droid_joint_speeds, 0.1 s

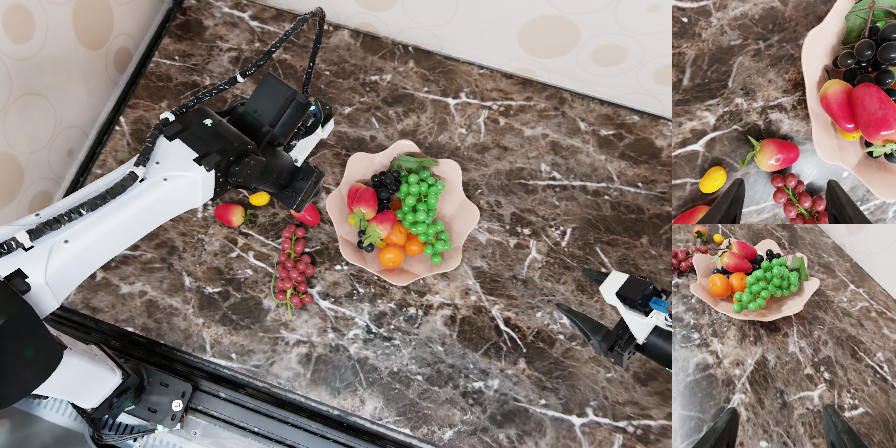R joints -20 94 62 -47 -57 -87, 340 -280 151, 39 75 -53, 92 -37 14, 58. L joints -19 103 78 -45 8 -4, 379 145 119, 29 -25 -93, -32 -94 15, 53. Camera 156 14 748, 27 9 -96, 33 -94 0

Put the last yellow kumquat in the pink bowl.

[0.00, 0.00, 0.00, 0.00, 0.00, 0.00, 0.39, 0.30, -0.03, -0.18, -0.05, 0.01, 0.88, 0.49]
